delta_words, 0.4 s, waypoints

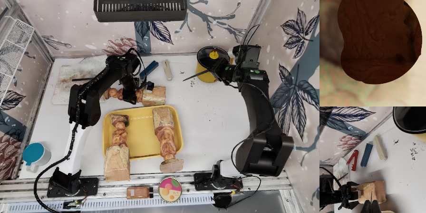R 215 619 541, -45 58 68, 68 72 -16, 1. L -123 842 550, 18 98 -3, -6 -2 -100, 76. Camera 883, 1 86 50, 100 -1 0

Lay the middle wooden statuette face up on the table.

R right 0 close 1 L right 16 down 2 away 11 tipaway 1 cw 4 tipright 8 close 41
